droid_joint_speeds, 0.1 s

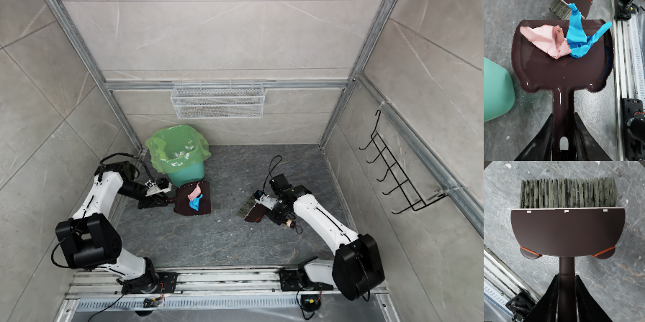R joints 23 75 54 -57 -6 -29, 227 -192 113, 15 18 -97, 79 -61 1, 22. L joints 14 90 76 -83 38 97, 267 265 180, 5 -61 -79, -99 -14 5, 29. Camera -121 -51 902, 64 -1 -77, -1 -100 0

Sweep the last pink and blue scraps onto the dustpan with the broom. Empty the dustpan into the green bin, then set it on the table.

[-0.21, -0.09, -0.18, 0.27, -0.08, 0.04, 1.00, -0.20, -0.02, 0.32, -0.01, 0.00, -0.53, 1.00]
